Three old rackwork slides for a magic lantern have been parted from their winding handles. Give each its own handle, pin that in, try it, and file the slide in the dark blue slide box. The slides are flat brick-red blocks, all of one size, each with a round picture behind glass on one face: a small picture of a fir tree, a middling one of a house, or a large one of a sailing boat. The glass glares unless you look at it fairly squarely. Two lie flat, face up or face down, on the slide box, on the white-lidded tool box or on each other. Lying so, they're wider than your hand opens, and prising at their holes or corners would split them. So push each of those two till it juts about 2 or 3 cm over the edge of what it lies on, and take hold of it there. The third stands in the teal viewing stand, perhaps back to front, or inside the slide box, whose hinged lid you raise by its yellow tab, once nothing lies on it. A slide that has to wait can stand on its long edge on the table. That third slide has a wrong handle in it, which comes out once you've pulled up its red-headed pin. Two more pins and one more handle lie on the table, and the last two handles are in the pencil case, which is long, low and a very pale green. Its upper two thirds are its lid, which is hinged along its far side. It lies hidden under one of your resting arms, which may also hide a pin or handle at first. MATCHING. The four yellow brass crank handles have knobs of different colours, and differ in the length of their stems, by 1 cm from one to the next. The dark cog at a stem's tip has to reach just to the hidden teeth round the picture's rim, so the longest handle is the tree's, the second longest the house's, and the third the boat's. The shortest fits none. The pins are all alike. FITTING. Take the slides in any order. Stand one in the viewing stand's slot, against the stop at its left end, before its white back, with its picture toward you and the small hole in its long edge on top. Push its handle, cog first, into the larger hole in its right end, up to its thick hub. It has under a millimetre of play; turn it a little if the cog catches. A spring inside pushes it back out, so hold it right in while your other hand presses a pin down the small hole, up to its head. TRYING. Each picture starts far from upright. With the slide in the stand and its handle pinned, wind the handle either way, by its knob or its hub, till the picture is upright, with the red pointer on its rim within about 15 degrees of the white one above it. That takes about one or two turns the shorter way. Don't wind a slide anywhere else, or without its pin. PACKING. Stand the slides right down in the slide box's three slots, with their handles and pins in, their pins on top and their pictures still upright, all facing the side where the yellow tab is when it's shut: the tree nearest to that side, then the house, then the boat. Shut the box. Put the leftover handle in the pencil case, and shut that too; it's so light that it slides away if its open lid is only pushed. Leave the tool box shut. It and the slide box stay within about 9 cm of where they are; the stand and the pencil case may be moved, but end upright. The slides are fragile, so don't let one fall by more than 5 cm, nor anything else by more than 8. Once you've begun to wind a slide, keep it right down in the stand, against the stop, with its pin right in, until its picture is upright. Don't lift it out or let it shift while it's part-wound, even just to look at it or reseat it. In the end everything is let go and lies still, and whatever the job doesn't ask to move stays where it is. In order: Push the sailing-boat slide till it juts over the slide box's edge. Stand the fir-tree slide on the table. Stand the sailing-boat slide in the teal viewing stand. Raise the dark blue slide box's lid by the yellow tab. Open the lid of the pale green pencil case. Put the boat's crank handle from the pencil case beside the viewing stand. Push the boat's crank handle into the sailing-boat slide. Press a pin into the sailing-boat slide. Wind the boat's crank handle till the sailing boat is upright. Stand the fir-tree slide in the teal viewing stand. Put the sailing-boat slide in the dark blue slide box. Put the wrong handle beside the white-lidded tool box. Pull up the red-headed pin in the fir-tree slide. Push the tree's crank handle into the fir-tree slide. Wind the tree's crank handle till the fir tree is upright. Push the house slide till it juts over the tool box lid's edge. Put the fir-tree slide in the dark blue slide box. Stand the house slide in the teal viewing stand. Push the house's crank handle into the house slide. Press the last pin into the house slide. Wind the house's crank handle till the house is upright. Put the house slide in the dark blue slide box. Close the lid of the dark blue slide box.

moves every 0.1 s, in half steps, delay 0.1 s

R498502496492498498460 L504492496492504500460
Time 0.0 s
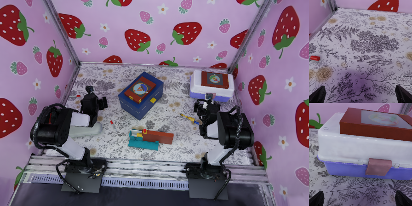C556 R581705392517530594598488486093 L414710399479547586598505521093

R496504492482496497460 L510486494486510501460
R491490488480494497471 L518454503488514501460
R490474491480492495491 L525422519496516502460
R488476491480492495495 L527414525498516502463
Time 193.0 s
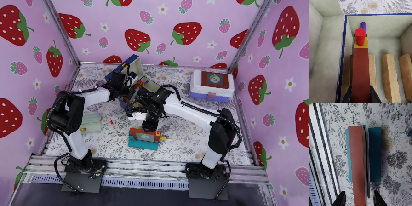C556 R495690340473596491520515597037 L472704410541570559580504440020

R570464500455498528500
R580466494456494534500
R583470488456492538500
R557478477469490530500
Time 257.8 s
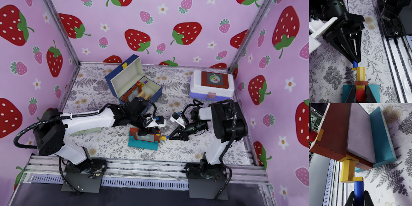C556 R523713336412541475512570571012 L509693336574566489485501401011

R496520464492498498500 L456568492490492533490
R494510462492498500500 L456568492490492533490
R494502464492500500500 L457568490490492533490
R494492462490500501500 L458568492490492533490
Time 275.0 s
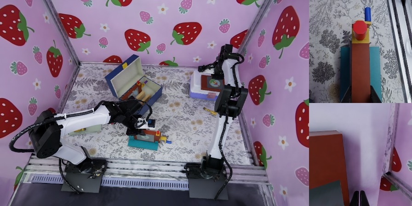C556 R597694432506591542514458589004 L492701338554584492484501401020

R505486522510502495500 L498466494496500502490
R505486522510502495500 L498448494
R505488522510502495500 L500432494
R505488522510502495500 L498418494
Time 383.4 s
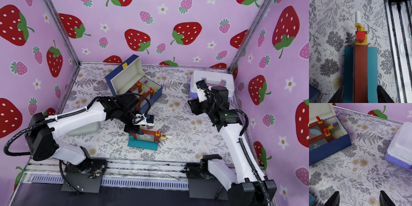C556 R551671370468560573593503538053 L490692339554584493486501401043

R503474516514502499500
R501482510510500499500
R498490504
R498494502
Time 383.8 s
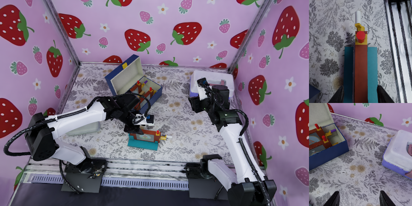C556 R552668372469556577593501536053 L490692339554584493486501401044

hold
hold
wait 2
L504512502
L508522502502500498500
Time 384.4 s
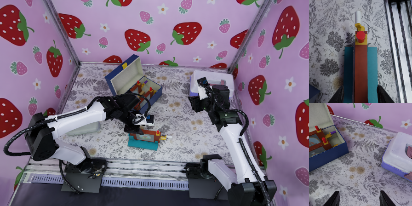C556 R552667373469554578593501536053 L490692339554584493486501401044

L510530501
L510532501
L510524505
L508520508
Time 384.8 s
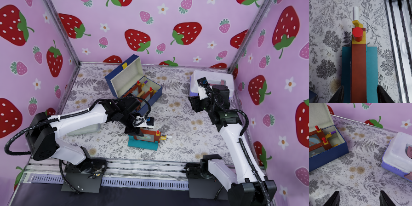C556 R552667373469554578593501536053 L491697338554584493485501401044

L506518506500500500500
L506520504
L504522502
L504520502
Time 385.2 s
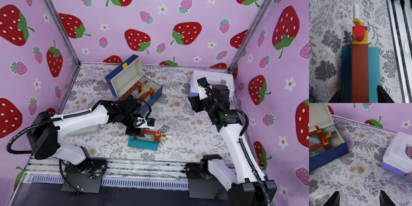C556 R552667373469554578593500536053 L491699338554584493485502401044

L502512502
L504506502
L504504502
L502504502
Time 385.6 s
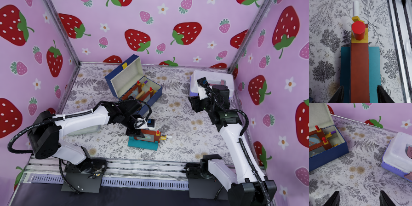C556 R552667373469555578593500536053 L491701338554584493485502401044

L500504502
L500504500
hold
hold
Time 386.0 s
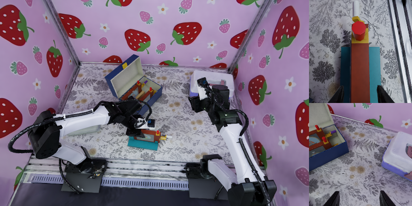C556 R552667373469555578593500536053 L492701338554584493485502401044

hold
L500502500498500500460
L500500500498500500460
L500500500500500500478
L500500500500500500481
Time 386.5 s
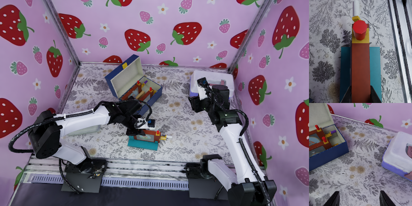C556 R552667373469555578593500536053 L492701338554584493485501401020

L500500500500500500481
L500500500500500500481
L498484498498500502490
L498466496
L498448496496500504490
L498430494
L498416494
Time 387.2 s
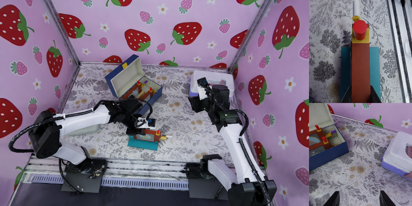C556 R552667373469555578593500536053 L492699339553585492485501401020

L496408492
L500394496500500498490
L502380498502500494490
L500370506502492496490
